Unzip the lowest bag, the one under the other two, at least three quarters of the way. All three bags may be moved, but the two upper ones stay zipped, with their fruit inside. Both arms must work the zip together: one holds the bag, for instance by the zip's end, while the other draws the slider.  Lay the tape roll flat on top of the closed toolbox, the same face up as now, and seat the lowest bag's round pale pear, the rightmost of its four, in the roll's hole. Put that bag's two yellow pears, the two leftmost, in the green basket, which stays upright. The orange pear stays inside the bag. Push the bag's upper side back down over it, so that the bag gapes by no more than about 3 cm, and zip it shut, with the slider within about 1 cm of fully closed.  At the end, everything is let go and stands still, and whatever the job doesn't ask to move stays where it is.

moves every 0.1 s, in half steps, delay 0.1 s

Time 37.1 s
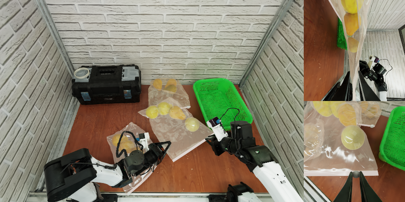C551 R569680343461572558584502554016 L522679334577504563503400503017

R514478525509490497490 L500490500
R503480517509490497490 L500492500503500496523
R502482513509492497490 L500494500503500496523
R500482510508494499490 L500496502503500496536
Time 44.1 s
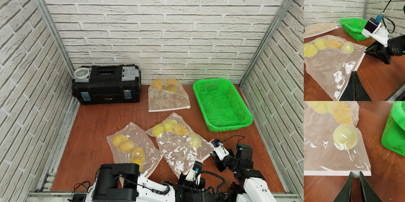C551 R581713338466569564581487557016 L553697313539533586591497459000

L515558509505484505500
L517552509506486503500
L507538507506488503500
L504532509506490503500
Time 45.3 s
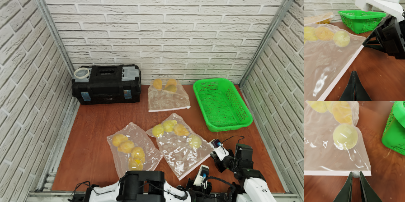C551 R582713337467570564581487557016 L562713314533533589594498466000

L490518508505492505500
L486514508505492505500
L486510508505492505500
L488510508505492505500
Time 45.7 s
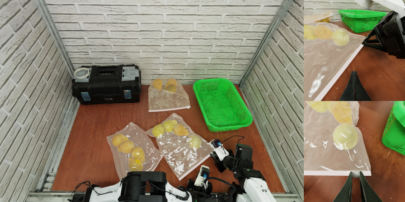C551 R582713337467570564581487557016 L562714314532533589594498466000

L488510508505494505500
L488510508507494505500
L486510508505494505500
L489508506503496505500
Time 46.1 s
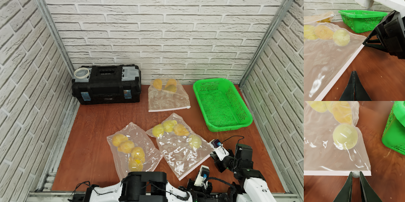C551 R582713337467570563581487557016 L562714314531532590595499468000

L495502505
L499498504
hold
hold
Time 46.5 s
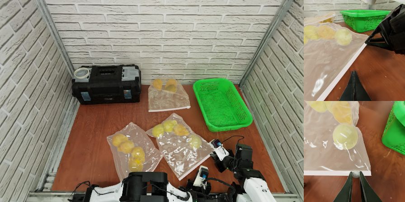C551 R582713337467570563581487557016 L561715314529531590595501469000

hold
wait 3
L494500513
L487500528
L479500539500502498500
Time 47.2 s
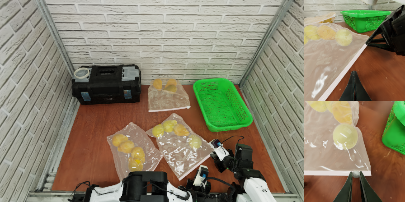C551 R582713337467570563581487557016 L561715316529531591595501470000

L474498540
L479488527499506496500
L481482517498508498500
L484482511498508500500
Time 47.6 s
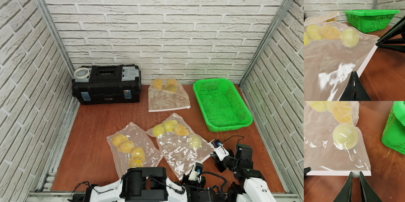C551 R582713337468570563582487556016 L556718321528530591595501470000

L488482512
L489464514
L489448514502500498500
L489432516
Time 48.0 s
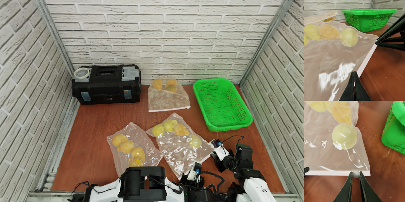C551 R582713337468570564582487556016 L556717321531531590594501467000

L487420518
L483420517506498499500
L480424519508498501500
L476428518510498502500
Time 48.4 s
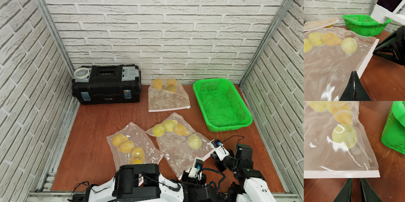C551 R582713337468570564582487556016 L556708322532529590594498467000

L476428520512496502500
L498442498514496501500
L520456477517496497500
L520498477519492495500
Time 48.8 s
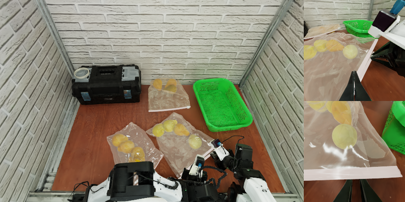C551 R582713337468570564582487556016 L556701323532525591594500467000

L516536481521492496500
L505556485516494501500
L491550503514492499500
L488526512511492494500
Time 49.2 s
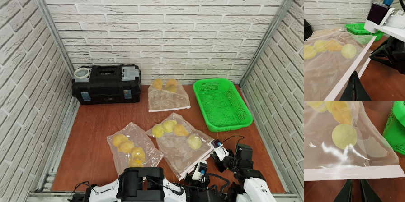C551 R582713337467570563581486557016 L559707321528517595596503471000

L487512514510492492500
L483508515507494495500
L480506519505494497500
L478504518504494499500
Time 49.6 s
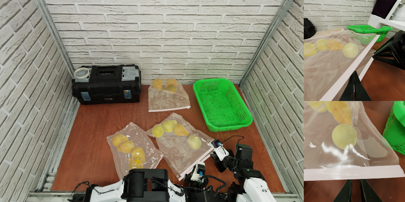C551 R582713337467570563581486557016 L558709323525512596597501475000

L481504517
L481506513502498502500
L481508513502498502500
L483508513
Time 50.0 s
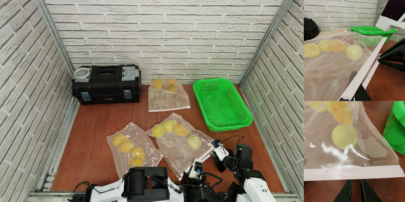C551 R582713337467570563581486557016 L555709326521510597598500478000

L486506510502498502500
L489508504
L492506499
L494508499
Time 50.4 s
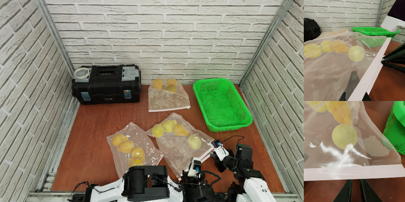C551 R582713337467570563581486557016 L554709328520509598598500480000

L494508499
L494508499
L494508499
L496508499
L500504500
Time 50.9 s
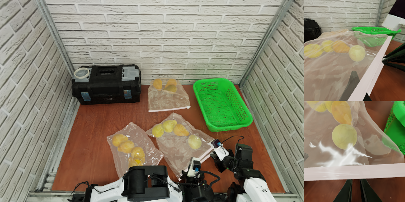C551 R582713337467570563581487557016 L553709328520509598598501480000

hold
hold
hold
L502494502504502499500
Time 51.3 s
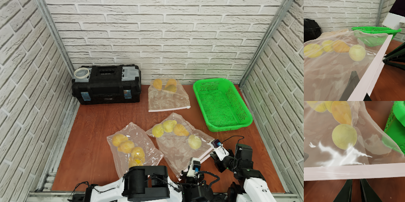C551 R582713337467570563581487557016 L553709328520509598598502480000

L499486504511502498500
R502500500500500500517 L499480508515502497500
R500500500500500498517 L500472510517500495500
R515494484500500498515 L501468508514500492500
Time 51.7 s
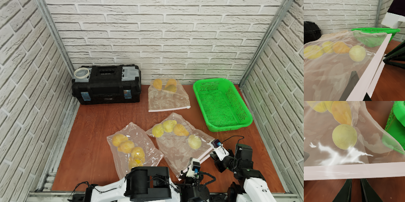C551 R582713337467570563581487557024 L553710328521505598598504479000

R532490467 L501468504510500492500
R555468477493506503508 L498428512508498491500
R560444495489506506508 L494392523505494495500
R558424515481506513513 L485360538505490495500
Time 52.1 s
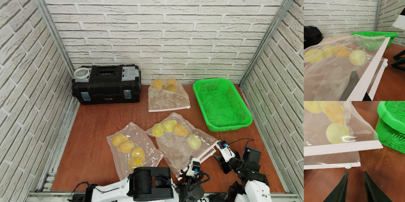C551 R589709336472569567585487550038 L552707329521500598598504479000

R557416521481506515509 L483326548504486491500
R531446508486502512512 L488362534504490491500
R523442508486496508508 L483382540500490498500
R523436508485494505500 L480392545499488504500
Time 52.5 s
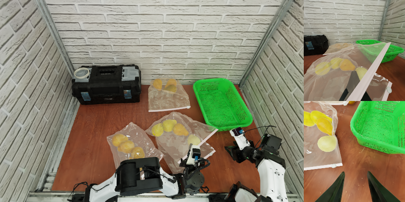C551 R600697342472572564589494545054 L550687336514497599599500486000

R532408524485492503508 L468378565497484504500
R535394533486490499507 L459356580495482495500
R526400525484488501511 L450358586491482492500
R525402521482488501508 L443374587487486496500
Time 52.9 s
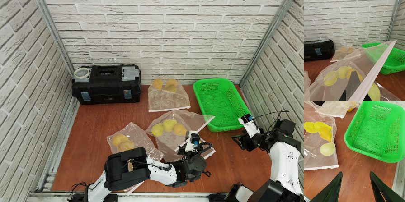C551 R607680349471573561588495548064 L544672348504499600600503496000

R512446502481490503500 L447408578486492497500
R499486484481494505500 L453436569484498501500
R487518469480498507500 L459452560484502501500
R489520474483498505500 L475460536488504498500
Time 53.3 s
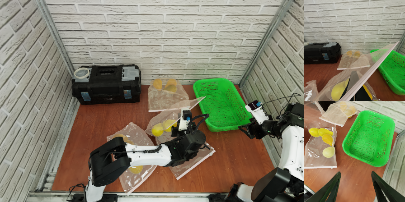C551 R611668354469575559586495552070 L535660362494505600600503506000

R495516481487500502500 L470452539489506494500
R497514483490500500500 L465444545490508490500
R500512488492500501500 L457436555490508488500
R501510492494500499500 L449432566491506484500
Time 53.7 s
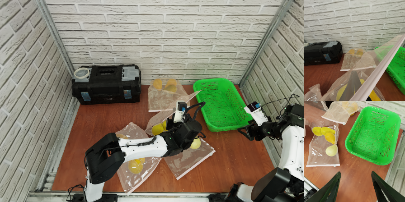C551 R609669352467577555585499552070 L529660370493512599600508506000

R503508496 L454436565489506484500
R502504498 L464444554491508484500
L464452554488508486500
L460456554488508486500
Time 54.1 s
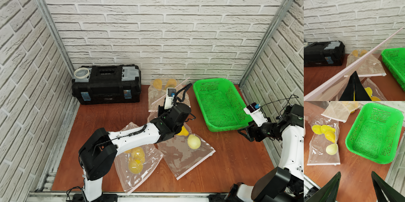C551 R610670351468578554585499552070 L520657383491519598600507507000

L467454545490508486500
L500460500493522493510
L537470454496538499510
L543470445498536500507
